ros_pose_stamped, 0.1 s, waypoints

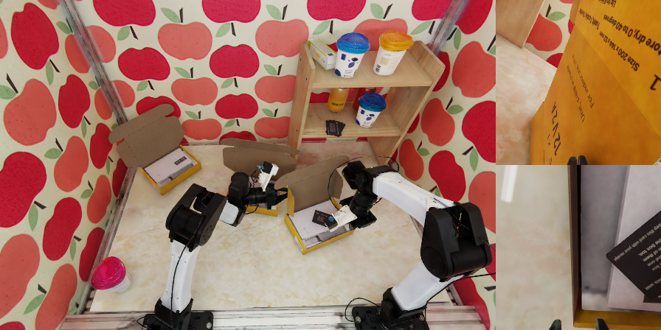R 268 -248 86, -7 1 -100, 94 35 -6, 23. L 368 -50 141, 11 -99 -3, -84 -11 54, 0. Camera -132 100 888, 64 -1 -77, -3 -100 -1
right_pose: {position: {x: 0.2678, y: -0.2477, z: 0.0858}, orientation: {x: -0.571, y: -0.820, z: 0.016, w: 0.029}}
right_gripper: {position: 0.0232}
left_pose: {position: {x: 0.3678, y: -0.0499, z: 0.1412}, orientation: {x: 0.646, y: -0.310, z: 0.368, w: 0.592}}
left_gripper: {position: 0.0000}

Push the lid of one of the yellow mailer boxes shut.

right_pose: {position: {x: 0.3216, y: -0.2854, z: 0.1125}, orientation: {x: -0.671, y: -0.737, z: -0.084, w: -0.004}}
right_gripper: {position: 0.0238}
left_pose: {position: {x: 0.3589, y: -0.0537, z: 0.1591}, orientation: {x: 0.634, y: -0.316, z: 0.387, w: 0.590}}
